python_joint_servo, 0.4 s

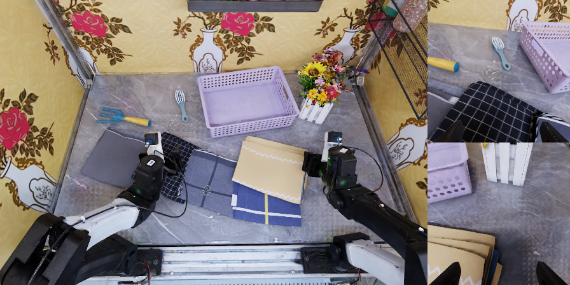R joints 8 64 16 11 9 10, 307 -295 76, 81 -6 -58, -11 -99 -5, 75. L joints -27 71 14 33 -19 -17, 322 202 107, 92 -10 -37, -5 -99 13, 76. Camera -86 44 839, 51 0 -86, -1 -100 -1
right.servo_j([0.145, 1.113, 0.287, 0.196, 0.151, 0.179])
right.gripper.move(0.075)
left.servo_j([-0.472, 1.240, 0.250, 0.571, -0.334, -0.291])
left.gripper.move(0.076)

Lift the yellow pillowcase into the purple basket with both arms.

right.servo_j([0.185, 1.057, 0.327, 0.069, 0.210, 0.244])
right.gripper.move(0.066)
left.servo_j([-0.632, 1.342, 0.420, 0.353, -0.428, -0.381])
left.gripper.move(0.066)
